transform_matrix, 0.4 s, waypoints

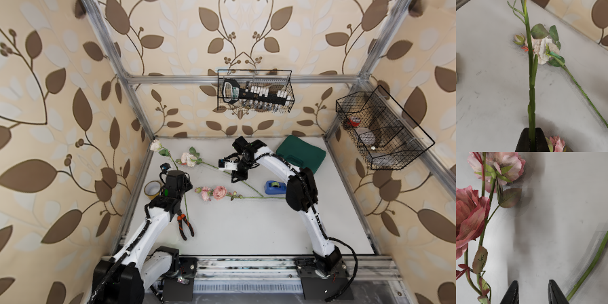R 370 48 94, -10 44 -89, 99 -6 -13, 24. L 320 285 165, 78 9 -61, 37 -87 34, 2. Camera -126 65 905, 64 1 -77, 0 -100 -1
right matrix: 0.109 0.989 -0.096 0.370 0.897 -0.056 0.439 0.048 0.429 -0.134 -0.893 0.094; gripper: 0.024
left matrix: 0.500 0.369 0.784 0.320 0.492 -0.865 0.093 0.285 0.712 0.339 -0.614 0.165; gripper: 0.002

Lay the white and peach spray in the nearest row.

right matrix: 0.080 0.868 0.491 0.455 0.843 -0.322 0.431 0.152 0.531 0.379 -0.758 0.093; gripper: 0.025
left matrix: 0.501 0.368 0.783 0.320 0.492 -0.866 0.093 0.285 0.712 0.339 -0.615 0.165; gripper: 0.000
